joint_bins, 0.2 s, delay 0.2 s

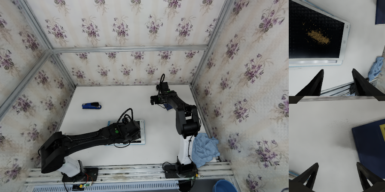R joints 9 117 88 -32 -9 2, 486 -196 81, 46 24 -85, 20 -97 -17, 90. L joints -62 92 62 -33 -9 -77, 198 -22 93, 35 -32 -88, 21 -89 41, 64. Camera -125 -70 894, 63 -3 -77, -3 -100 1

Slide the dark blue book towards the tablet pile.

119 163 174 122 123 112 255 120 150 150 127 119 112 177
